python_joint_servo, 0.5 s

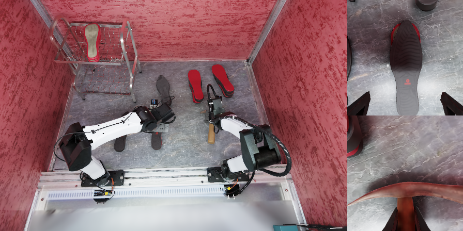R joints 13 83 35 -13 11 24, 311 -269 30, 50 -9 -86, -22 -98 -3, 22. L joints -58 94 71 -53 -18 -51, 232 48 117, 39 -1 -92, -5 -100 -2, 95. Camera -148 -24 955, 46 -2 -89, -4 -100 1
right.servo_j([0.235, 1.456, 0.610, -0.233, 0.188, 0.415])
right.gripper.move(0.022)
left.servo_j([-1.005, 1.638, 1.237, -0.932, -0.319, -0.890])
left.gripper.move(0.095)

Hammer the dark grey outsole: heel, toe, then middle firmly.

right.servo_j([0.234, 1.457, 0.591, -0.250, 0.194, 0.406])
right.gripper.move(0.002)
left.servo_j([-1.010, 1.645, 1.255, -0.921, -0.360, -0.904])
